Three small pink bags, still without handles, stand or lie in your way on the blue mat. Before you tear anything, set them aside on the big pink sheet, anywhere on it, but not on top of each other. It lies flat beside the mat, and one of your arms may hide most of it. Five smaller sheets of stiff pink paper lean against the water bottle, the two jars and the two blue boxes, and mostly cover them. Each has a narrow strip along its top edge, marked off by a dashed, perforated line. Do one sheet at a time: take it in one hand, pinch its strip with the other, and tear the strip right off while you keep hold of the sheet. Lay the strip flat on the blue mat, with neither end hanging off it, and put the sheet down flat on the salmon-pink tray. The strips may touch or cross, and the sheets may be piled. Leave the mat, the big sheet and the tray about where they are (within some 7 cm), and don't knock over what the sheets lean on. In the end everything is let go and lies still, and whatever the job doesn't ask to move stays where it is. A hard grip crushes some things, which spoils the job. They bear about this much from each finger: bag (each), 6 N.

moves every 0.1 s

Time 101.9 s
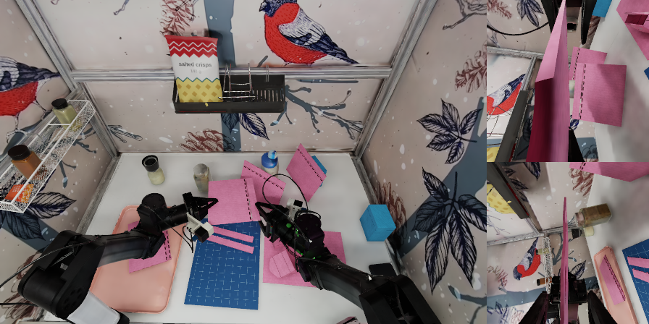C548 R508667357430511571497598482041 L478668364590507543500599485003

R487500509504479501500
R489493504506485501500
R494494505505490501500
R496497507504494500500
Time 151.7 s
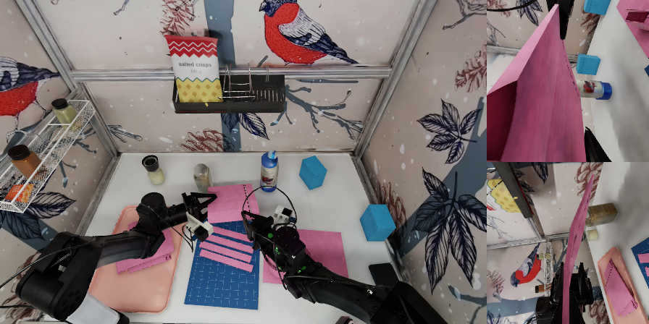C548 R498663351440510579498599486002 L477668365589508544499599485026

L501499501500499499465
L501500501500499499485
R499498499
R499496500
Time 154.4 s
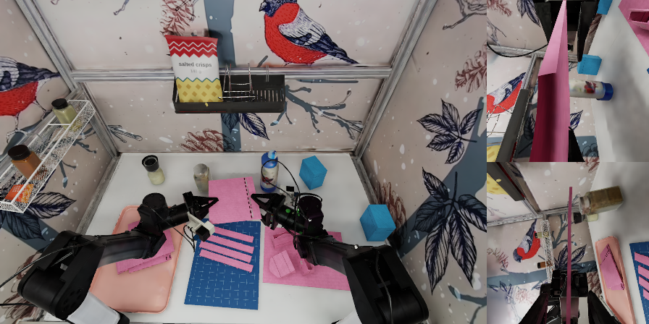C548 R505667364416508554499599484041 L478668365589507545500599485002

R502504511
R502504510
R502504510501499499500
R502505507
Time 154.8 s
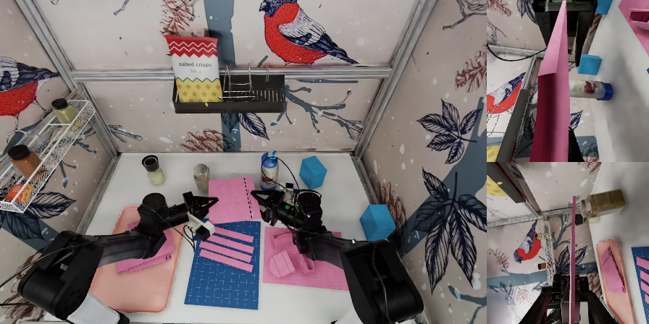C548 R505666367416507554499599485041 L478668365589507545500599485002

R502506505
R502506502
R502506502
R502506502
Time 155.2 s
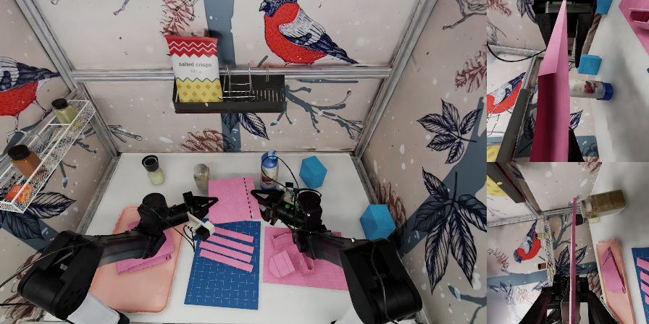C548 R505666367416507553499599485041 L478668365589507545500599485002

R503506502
R502505502
R501502501
hold
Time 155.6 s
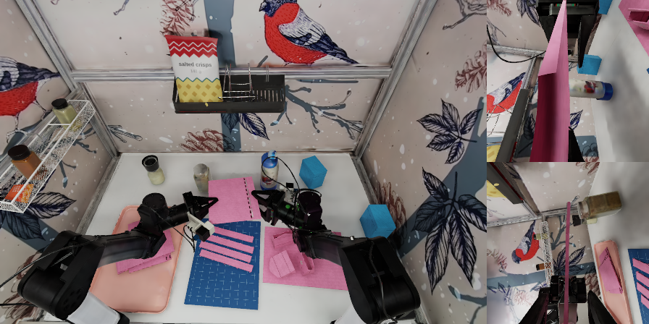C548 R505668368416508553500599484041 L478668365589507545500599485002

hold
hold
R500500500500500500460
R500500500500500500460
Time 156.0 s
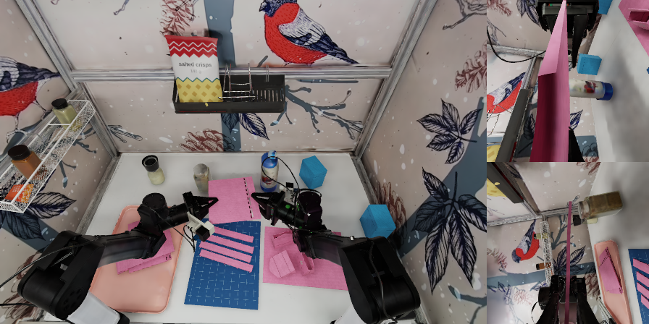C548 R505668368416508553500599485011 L478668365589507545500599485002

R500500500500500500481
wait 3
R502500500500497501498
R504500500500494501498 L499500499
R507500500500491501498 L496500499
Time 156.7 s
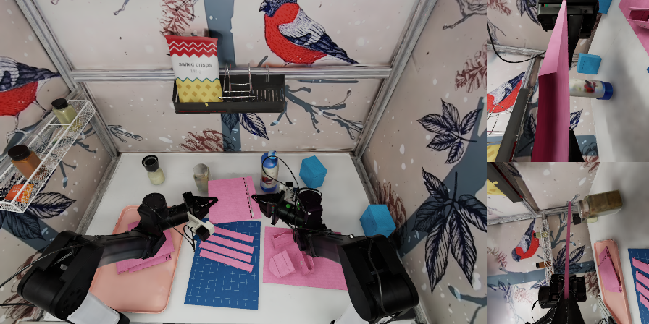C548 R506668368414507550500599485002 L478668365589507545500599485002

R510500499500490501498 L494500498
R511500499500492501498 L491499499
R512501500499495501498 L490499500
R512502502 L490499501
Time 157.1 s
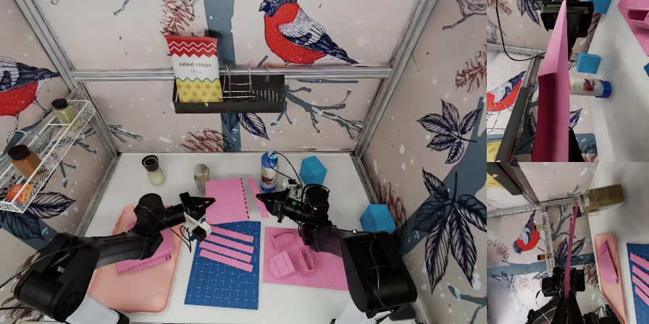C548 R510668368411506544500599485002 L475668365589507545500599484002

R509501500 L492499499
R506501498 L494500497
R507501498 L493499496
R508501499 L493499497
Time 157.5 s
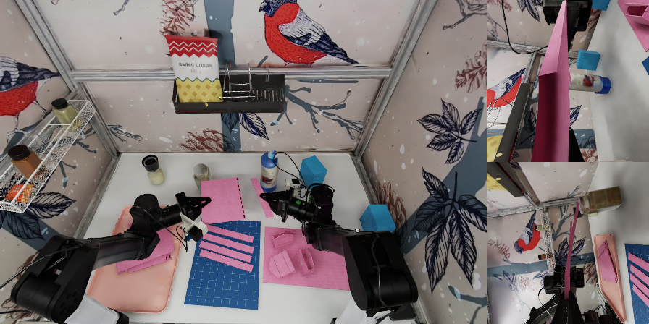C548 R512667369410506544499599485002 L472668365588507546500599484002

R506502499 L496499497
R502502498 L500499497
R500502498 L502499497
R499502498 L502499498
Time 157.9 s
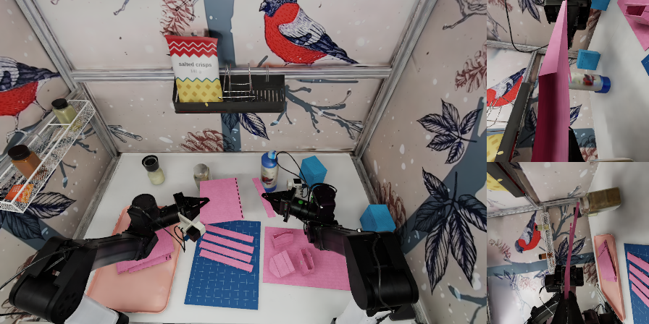C548 R513667369410506543499599485002 L471668365588507546501599484002

R500502499 L501499498
R500502499 L501499498
L501499498
hold
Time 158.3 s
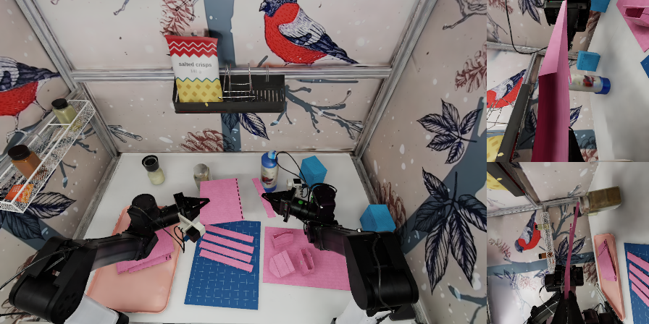C548 R513667368410506543499599485002 L471668364589507545500599485002

hold
hold
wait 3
R492508490504495495498 L494502498499492502499
R485516480508490490498 L488504496497484503499
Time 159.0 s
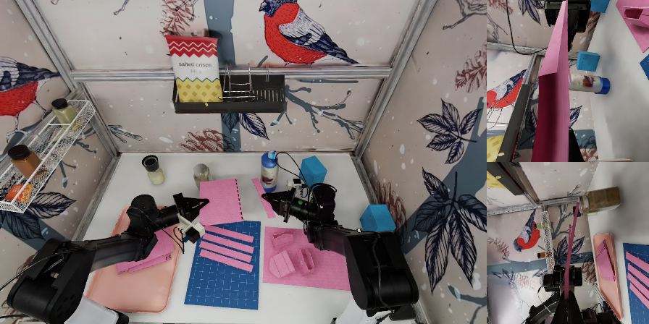C548 R513668368409507542502599487002 L470668363588507547500599484002

R479521471512486486498 L483505495496478504499
R475523465514484485498 L481507498495474504499
R475522462515483485498 L479511501494472505499
R476521460517483485498 L476514502493470505499
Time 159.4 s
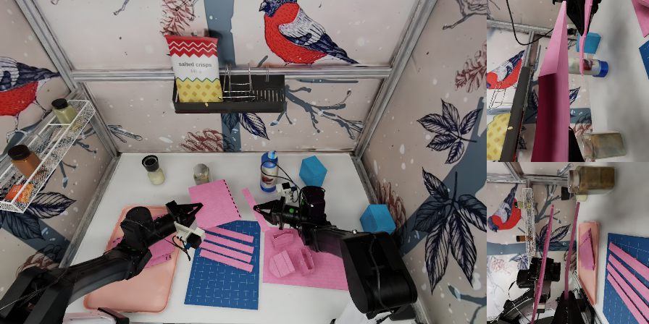C548 R506676360406516529517599501002 L465667360576511564500599483002

R477521460517483485498 L474515502493469505499
R478522460517482486498 L472515502492469504499
R479523460517482486498 L470515501492468504499
R480524461516482487498 L468515500492468504499
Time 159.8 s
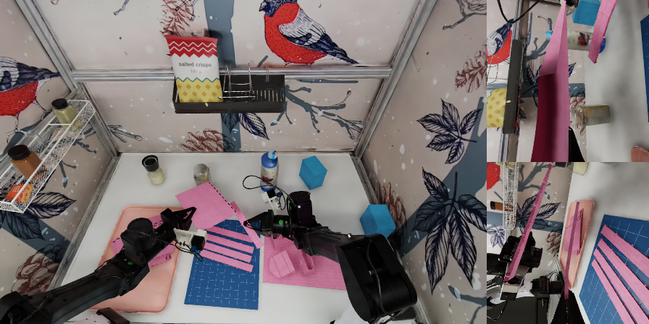C548 R499681351404524517527595518002 L460669358559516579500598480002

R480522462517482487498 L467515498492467504499
R481521465517482488498 L465516497492467504499
R483520468517482489498 L462516495493467504499
R484519471518481489498 L460516493493466504499
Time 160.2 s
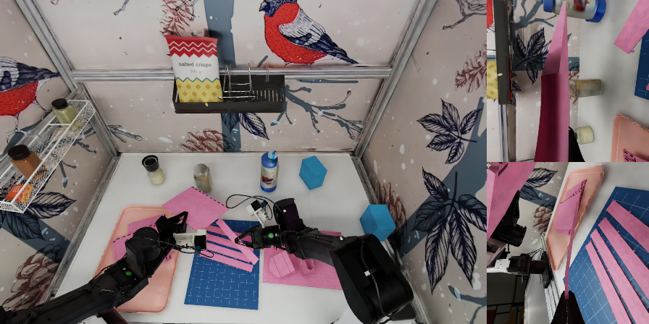C548 R491689338406535501533586540002 L452672356532524592502597474002

R485519474517481489498 L458516491494466505499
R487522475516481489498 L456515489495467505499
R490525476514481488498 L454514488495467505499
R492525477513480487498 L453514486496467505499
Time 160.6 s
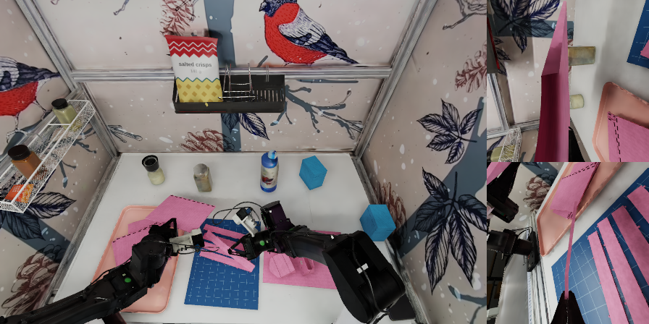C548 R486694332411545490530574560002 L442676352505530595504595470002

R493526479513480487498 L453515485496467505499
R495527479513479487498 L454514485497467506499
R498533479511481487498 L454513485498468506499
R499538481510483488498 L456512486498468506499
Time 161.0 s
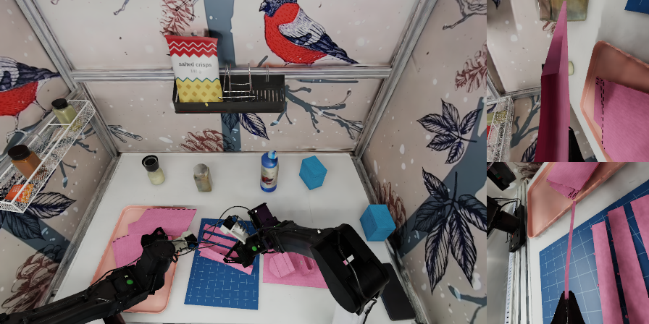C548 R483702328420556480524561575002 L429683348476535590506593465002

R501535485507488491498 L457511487499469505499
R502530489504492493498 L459510488500469505499
R502521493502495496498 L460513487501471505499
R501516494501497497498 L460516488502471506499
